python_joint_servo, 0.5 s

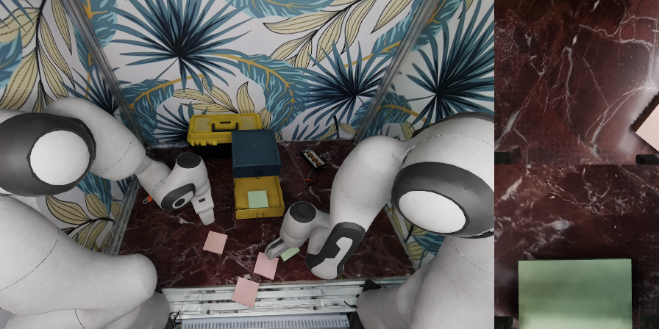R joints -10 19 0 -161 -27 180 86, 217 -102 26, 0 0 -100, 50 -86 0, 77. L joints -94 -12 137 -157 31 164 66, 352 223 91, 0 0 -100, -92 -40 0, 76. Camera -67 64 872, 63 -2 -78, -1 -100 1
right.servo_j([-0.174, 0.339, 0.001, -2.802, -0.471, 3.142, 1.505])
right.gripper.move(0.077)
left.servo_j([-1.633, -0.214, 2.385, -2.746, 0.548, 2.862, 1.157])
left.gripper.move(0.076)

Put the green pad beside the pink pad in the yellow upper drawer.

right.servo_j([-0.155, 0.371, -0.018, -2.785, -0.475, 3.158, 1.511])
right.gripper.move(0.078)
left.gripper.move(0.078)
